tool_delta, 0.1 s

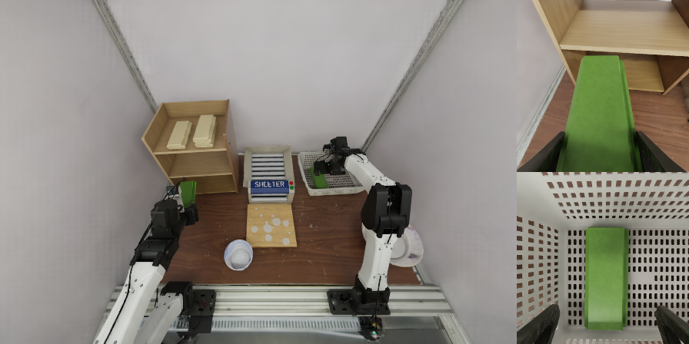R 328 689 574, -2 90 44, 100 0 4, 89. L -294 599 330, -18 54 83, 98 4 18, 70. Camera 795, -1 77 64, 100 1 0

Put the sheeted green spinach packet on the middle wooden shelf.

R500500500500500500501 L531503498485509504493
